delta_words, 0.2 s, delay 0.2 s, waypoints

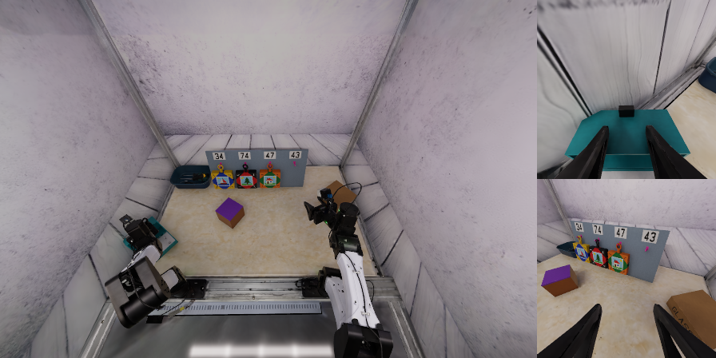R 191 639 429, -41 27 87, 90 1 43, 64. L -608 769 363, -73 43 53, 59 1 81, 46. Camera 893, 0 75 66, 100 0 0

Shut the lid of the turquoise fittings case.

R away 1 tipaway 0 open 1 L left 20 down 7 away 14 tipaway 0 close 1
